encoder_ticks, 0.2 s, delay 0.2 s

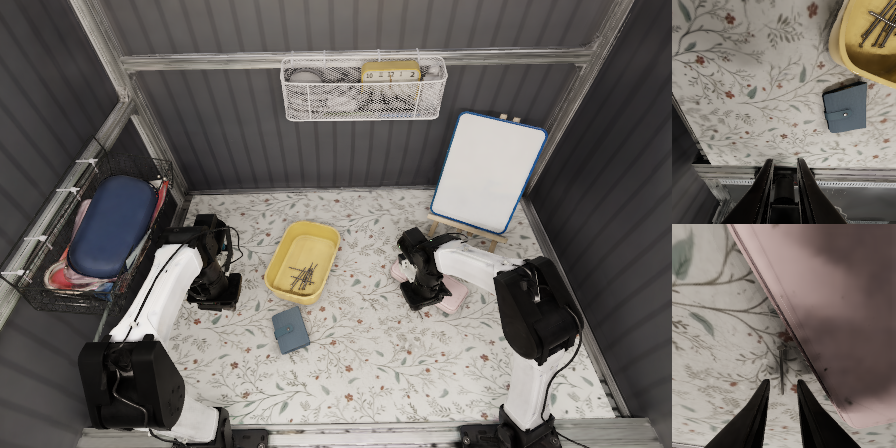R joints 24 111 73 -51 0 6, 313 -162 23, -1 1 -100, 31 -95 -1, 28. L joints 0 87 75 -79 -1 0, 260 303 149, -2 0 -100, 0 -100 0, 23. Camera -102 39 890, 62 1 -78, -1 -100 -2
2319,3309,2877,1463,2053,2117,28,2043,3043,2907,1152,2035,2050,23

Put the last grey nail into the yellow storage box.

2320,3313,2881,1455,2055,2116,28,2043,3043,2907,1152,2035,2050,25
